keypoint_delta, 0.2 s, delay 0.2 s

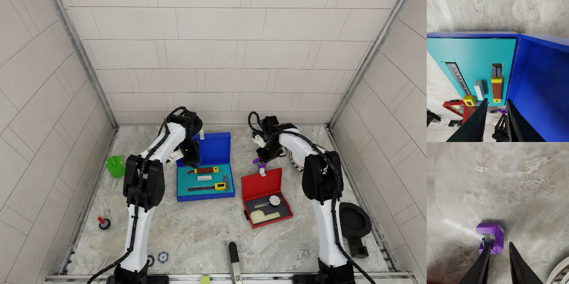R 240 851 624, -10 98 18, 86 -1 50, 29. L -70 784 553, 21 98 2, -9 0 100, 31. Camera 886, 1 76 65, 100 -1 0

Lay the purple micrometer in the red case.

R499511503503499500494500496 L500500500500501495500501504
